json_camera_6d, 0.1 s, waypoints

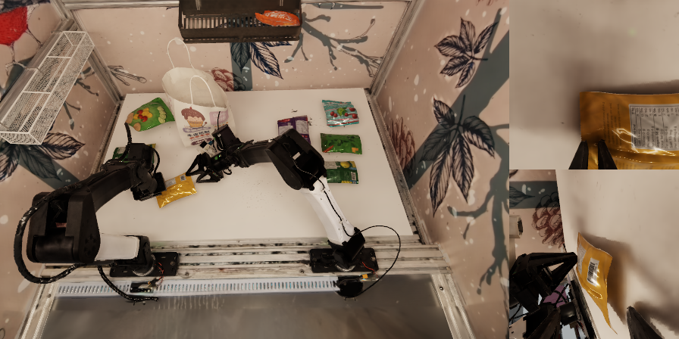R -215 25 941, -87 47 18, 39 41 83, 60. L -345 79 926, -5 31 95, 93 -32 16, 10. Camera 855, -2 -52 -85
{"right": {"position": [-0.215, 0.025, 0.941], "rotation": [-0.311, -0.786, 0.535, 0.391, 0.407, 0.826], "gripper": 0.060}, "left": {"position": [-0.345, 0.079, 0.926], "rotation": [-0.355, -0.895, 0.269, 0.933, -0.323, 0.157], "gripper": 0.010}}

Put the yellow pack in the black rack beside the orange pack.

{"right": {"position": [-0.217, 0.025, 0.941], "rotation": [-0.310, -0.787, 0.534, 0.388, 0.407, 0.827], "gripper": 0.060}, "left": {"position": [-0.343, 0.078, 0.931], "rotation": [-0.363, -0.894, 0.264, 0.931, -0.337, 0.140], "gripper": 0.010}}
